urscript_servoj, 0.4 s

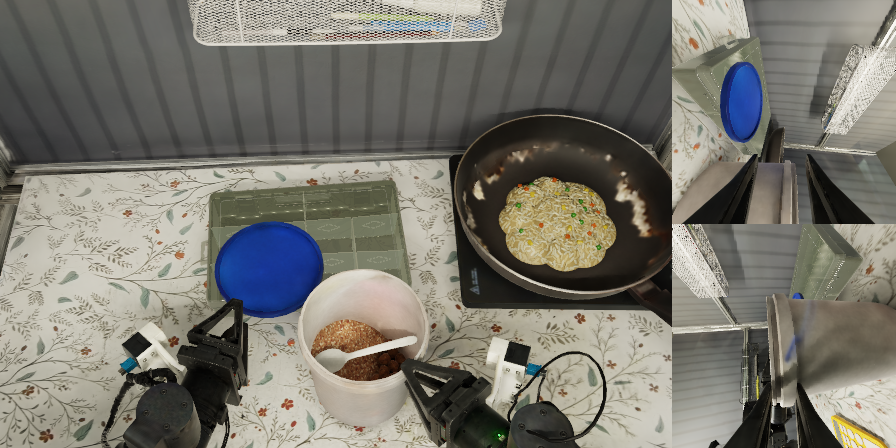R joints 31 71 19 41 -11 88, 296 -85 169, 72 67 -19, -14 -12 -98, 23. L joints -31 92 23 65 -15 -92, 374 132 152, 96 -27 -9, 9 -1 100, 49. Camera -5 -8 921, 56 2 -83, 1 -100 -1
servoj([0.5397, 1.2399, 0.3315, 0.7226, -0.1925, 1.5345]) # right
rq_move(193) # right
servoj([-0.5395, 1.6112, 0.4006, 1.1275, -0.2637, -1.6107]) # left
rq_move(121) # left

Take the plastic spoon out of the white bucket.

servoj([0.3002, 1.3950, 0.4614, 0.7373, -0.8091, 1.4380]) # right
rq_move(255) # right
servoj([-0.5400, 1.5605, 0.4086, 0.9872, -0.2644, -1.6105]) # left
rq_move(119) # left
